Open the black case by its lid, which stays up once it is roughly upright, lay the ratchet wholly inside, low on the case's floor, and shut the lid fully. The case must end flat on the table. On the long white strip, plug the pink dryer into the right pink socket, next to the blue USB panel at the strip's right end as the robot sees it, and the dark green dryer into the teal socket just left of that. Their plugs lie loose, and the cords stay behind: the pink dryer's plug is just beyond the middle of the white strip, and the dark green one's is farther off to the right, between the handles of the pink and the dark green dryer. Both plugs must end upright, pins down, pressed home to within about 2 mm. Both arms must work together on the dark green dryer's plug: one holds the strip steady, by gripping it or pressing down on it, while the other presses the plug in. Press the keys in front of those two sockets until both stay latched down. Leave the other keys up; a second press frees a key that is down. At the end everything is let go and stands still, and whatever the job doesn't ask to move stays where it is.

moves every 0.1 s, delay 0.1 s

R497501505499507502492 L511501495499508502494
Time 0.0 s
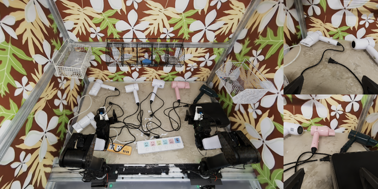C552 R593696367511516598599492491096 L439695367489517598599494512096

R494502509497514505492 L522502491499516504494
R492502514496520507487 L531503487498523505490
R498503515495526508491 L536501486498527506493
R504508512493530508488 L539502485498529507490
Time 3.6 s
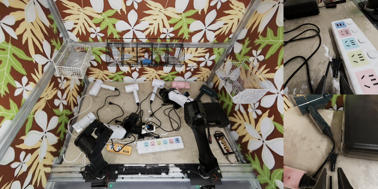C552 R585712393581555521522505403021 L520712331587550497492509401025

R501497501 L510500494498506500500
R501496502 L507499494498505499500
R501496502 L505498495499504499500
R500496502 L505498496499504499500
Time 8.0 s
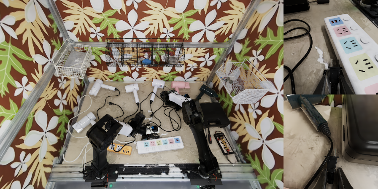C552 R590721393584552515519498402020 L526719330585552486482503402025

R499501499 L496507497498499503500
R499501499 L496507497498499503500
L496508497498499503500
L496507497498499503500
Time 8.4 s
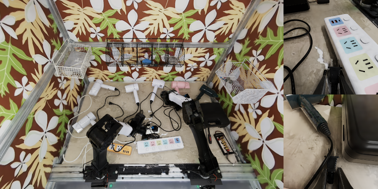C552 R590722393584552515518498402020 L526719330585552486482503402025

L496507497498499503500
L496507497498499503500
L496507497498499503500
L496507497498499503500
L496507497498499503500
L496507497498499503500
L496506497498500506500
L496505497499501509500
L496505498499502512500
L495504498499503513500
L494504497499503513500
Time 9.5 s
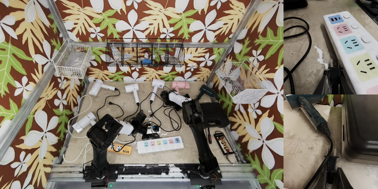C552 R590722393584552515518498402020 L527720330581556485480502402025

L493504497500503513500
L494503498500502510500
L495502498500501507500
L495501498500501504500
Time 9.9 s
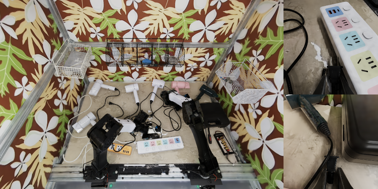C552 R590722393584552515518498402020 L526721329574565482478499403025

L498497500
L499497501
L499496501
L499497501
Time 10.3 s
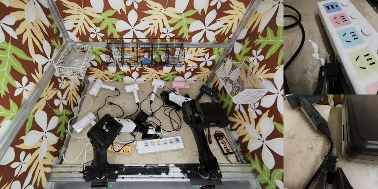C552 R590722393584552515518498402020 L525722329573566482477498403025

L500497501
L500497501
L500497501
L500497501
